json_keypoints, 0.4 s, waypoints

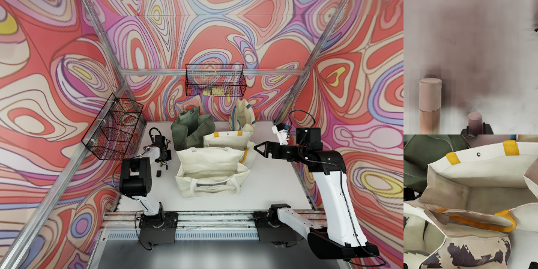R 234 -209 349, 57 54 -62, 24 -83 -50, 92. L 367 318 41, 34 3 -94, 16 -99 3, 9. Camera -124 67 893, 63 1 -77, 0 -100 -1
{"right": {"points": [165.8, -273.8, 423.1, 220.3, -162.3, 376.7, 247.5, -255.7, 320.4]}, "left": {"points": [325.9, 315.1, 154.2, 368.8, 304.2, 41.7, 364.3, 332.4, 40.9]}}

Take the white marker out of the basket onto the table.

{"right": {"points": [165.7, -273.8, 423.1, 220.2, -162.3, 376.7, 247.5, -255.7, 320.4]}, "left": {"points": [323.4, 313.6, 127.9, 362.0, 308.7, 13.9, 358.4, 329.7, 13.8]}}
